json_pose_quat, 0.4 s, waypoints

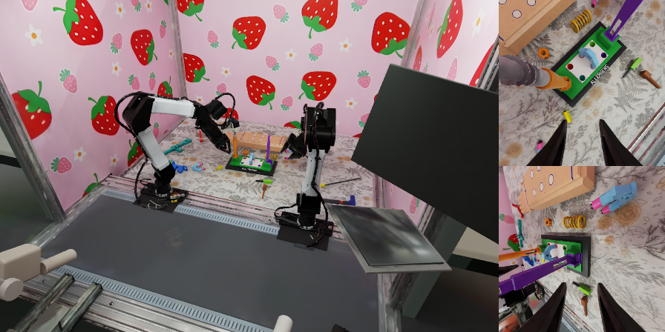R 310 -155 108, 18 58 -80, 1 -81 -59, 45. L 239 110 124, 28 -39 -88, -70 -71 9, 45. Camera -871 -350 872, 78 25 -58, 30 -95 0
{"right": {"position": [0.310, -0.155, 0.108], "rotation": [0.308, -0.947, 0.023, -0.088], "gripper": 0.045}, "left": {"position": [0.239, 0.110, 0.124], "rotation": [0.135, 0.899, -0.360, 0.210], "gripper": 0.045}}

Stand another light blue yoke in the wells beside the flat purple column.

{"right": {"position": [0.335, -0.177, 0.117], "rotation": [0.264, -0.925, 0.267, 0.059]}, "left": {"position": [0.230, 0.143, 0.123], "rotation": [0.171, 0.812, -0.475, 0.294]}}
